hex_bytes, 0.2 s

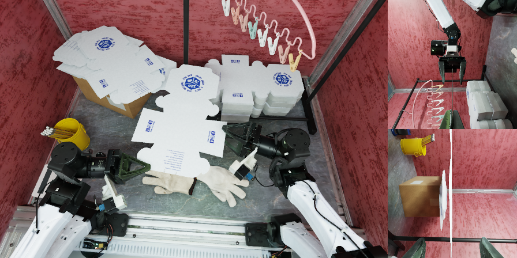R 99 570 318, -93 -1 36, 0 -100 -3, 53. L -122 571 213, 100 0 1, 0 100 1, 2. Camera 853, 1 86 50, 100 -1 0

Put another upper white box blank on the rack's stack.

8008008008038037FE74D7FC803801800800800FFF
